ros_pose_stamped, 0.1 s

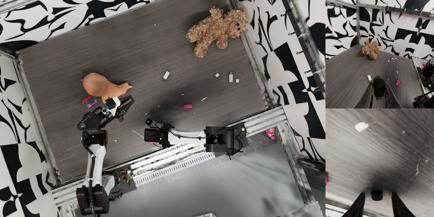R 112 -20 13, 0 -1 -100, 56 -83 1, 41. L 308 70 253, 26 -96 -9, -95 -27 16, 17. Camera 172 -28 1389, 5 -1 -100, -34 -94 0
right_pose: {position: {x: 0.1120, y: -0.0201, z: 0.0133}, orientation: {x: 0.957, y: 0.292, z: -0.004, w: 0.006}}
right_gripper: {position: 0.0412}
left_pose: {position: {x: 0.3080, y: 0.0701, z: 0.2525}, orientation: {x: 0.618, y: -0.401, z: 0.502, w: 0.452}}
left_gripper: {position: 0.0172}

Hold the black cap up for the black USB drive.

right_pose: {position: {x: 0.1119, y: -0.0200, z: 0.0113}, orientation: {x: 0.955, y: 0.296, z: -0.006, w: 0.003}}
right_gripper: {position: 0.0350}
left_pose: {position: {x: 0.3087, y: 0.0693, z: 0.2512}, orientation: {x: 0.620, y: -0.400, z: 0.501, w: 0.452}}
left_gripper: {position: 0.0103}
